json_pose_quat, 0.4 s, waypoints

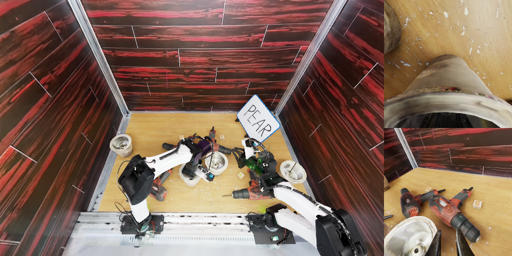R 304 -157 175, 80 54 -25, 52 -84 -16, 19. L 217 67 89, 2 1 -100, -87 50 -1, 16. Camera -134 62 897, 63 0 -78, 0 -100 -1
{"right": {"position": [0.304, -0.157, 0.175], "rotation": [0.227, -0.772, -0.169, -0.569], "gripper": 0.019}, "left": {"position": [0.217, 0.067, 0.089], "rotation": [0.013, -0.501, 0.865, -0.001], "gripper": 0.016}}

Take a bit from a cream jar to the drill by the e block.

{"right": {"position": [0.305, -0.156, 0.176], "rotation": [0.227, -0.773, -0.169, -0.568], "gripper": 0.018}, "left": {"position": [0.215, 0.071, 0.085], "rotation": [0.008, -0.501, 0.865, 0.011], "gripper": 0.000}}
